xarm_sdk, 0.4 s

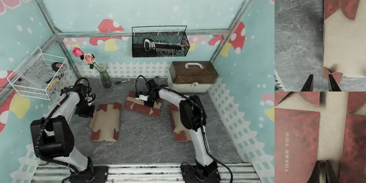R 443 -26 21, 16 35 -92, 97 -24 7, 9. L 299 349 101, -2 1 -100, -2 -100 -1, 23. Camera -52 41 797, 62 0 -78, -1 -100 0
right.set_servo_cartesian([442.8, -25.5, 20.5, 175.4, -22.2, 77.8])
right.set_gripper_position(84)
left.set_servo_cartesian([299.5, 349.4, 101.2, -179.2, 0.9, -1.1])
left.set_gripper_position(212)

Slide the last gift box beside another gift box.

right.set_servo_cartesian([373.1, -36.5, 15.3, 180.0, -7.4, 75.9])
right.set_gripper_position(87)
left.set_servo_cartesian([253.4, 291.3, 120.3, -181.4, -1.9, -1.2])
left.set_gripper_position(305)
